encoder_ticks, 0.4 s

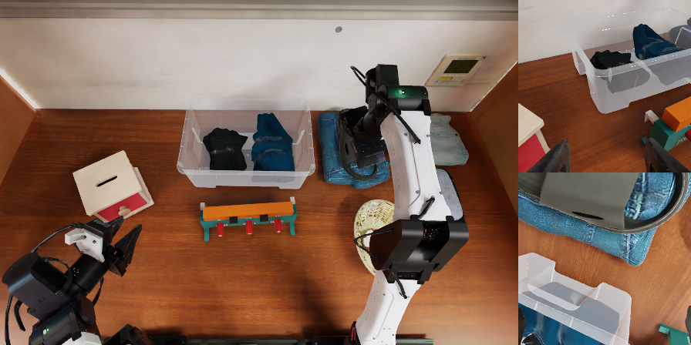R joints -2 123 130 -80 0 71, 469 -264 215, 29 -1 -96, -92 -29 -27, 95. L joints 39 38 25 -18 60 27, 250 265 219, 88 -39 -27, -40 -92 1, 45. Camera 60 -15 820, 47 -1 -88, 0 -100 1
2026,3444,3525,1134,2048,2859,95,2493,2475,2335,1845,2727,2356,45

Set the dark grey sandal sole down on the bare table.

1932,3493,3567,1179,2027,3003,96,2493,2475,2335,1845,2727,2356,46
